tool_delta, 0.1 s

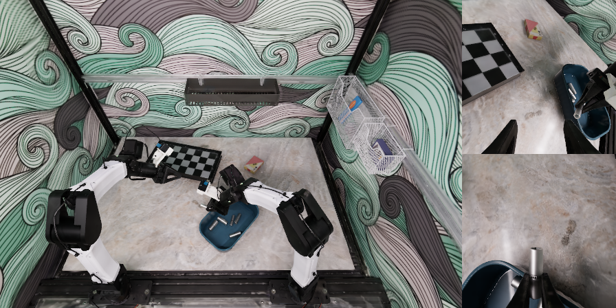R -82 813 413, -69 72 1, 21 19 96, 13. L -219 732 518, 82 53 23, 51 -48 -72, 49. Camera 909, 0 76 65, 100 -1 0

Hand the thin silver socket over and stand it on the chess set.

R563537494502532512487 L496501507483502481501
